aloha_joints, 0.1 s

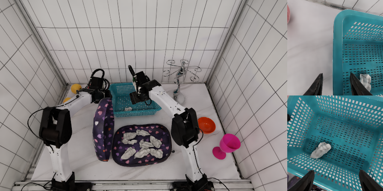R joints 31 124 117 -52 0 8, 463 -29 162, 42 26 -87, 41 -91 -7, 75. L joints -14 117 91 -27 2 -22, 519 177 109, 57 -18 -80, 6 -96 26, 43. Camera -125 -58 887, 64 0 -76, -1 -100 0
[-0.237, 2.049, 1.594, -0.463, 0.040, -0.392, 0.46, 0.540, 2.163, 2.040, -0.916, -0.004, 0.133, 0.80]

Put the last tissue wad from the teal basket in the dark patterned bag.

[-0.249, 2.072, 1.574, -0.418, 0.029, -0.409, 0.42, 0.582, 2.382, 2.306, -0.952, -0.043, 0.382, 0.80]
